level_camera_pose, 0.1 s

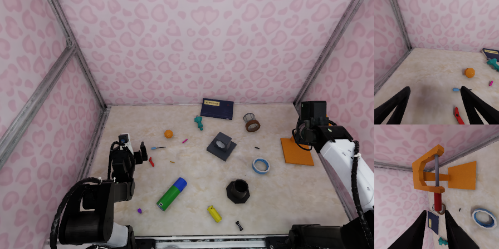R 454 618 480, 41 67 62, -11 71 -70, 34. L -249 750 489, -9 29 95, 99 -4 10, 93. Camera 871, 0 78 63, 100 0 0
R613655370541567562489571430034 L438687372491529595599496510093

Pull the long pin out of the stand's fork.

R614658372541567562490570430034
